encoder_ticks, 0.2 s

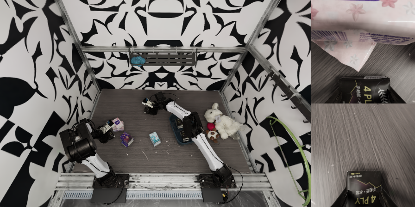R joints 33 160 140 -33 -28 -32, 507 113 13, 19 68 -71, 96 -27 -1, 37. L joints 32 99 46 -30 34 77, 290 379 16, 37 -42 -83, -73 -69 2, 53. Camera -124 64 897, 62 -1 -78, 0 -100 1
2428,3873,3646,1667,1728,1683,37,2417,3179,2577,1704,2439,2925,53

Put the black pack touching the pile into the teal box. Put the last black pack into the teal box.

2425,3761,3568,1655,1749,1701,32,2411,3069,2643,1521,2437,2932,48
